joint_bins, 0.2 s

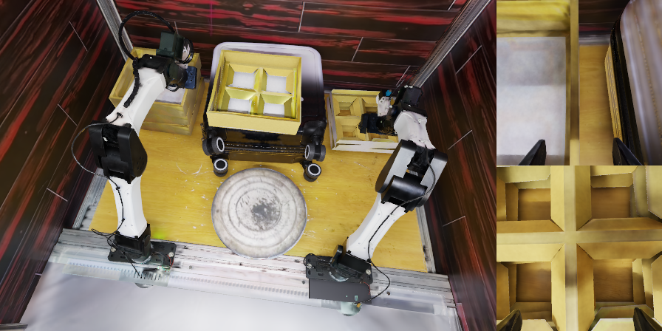R joints -19 118 94 -38 -10 -16, 483 -434 105, 49 2 -87, 0 -100 -2, 86. L joints -9 119 116 -48 -4 -5, 542 231 215, 62 -2 -78, -4 -100 0, 52. Camera -132 -25 914, 46 3 -89, 8 -100 1

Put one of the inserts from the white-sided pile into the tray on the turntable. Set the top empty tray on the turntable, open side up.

128 136 129 132 129 127 235 128 134 128 129 128 127 143
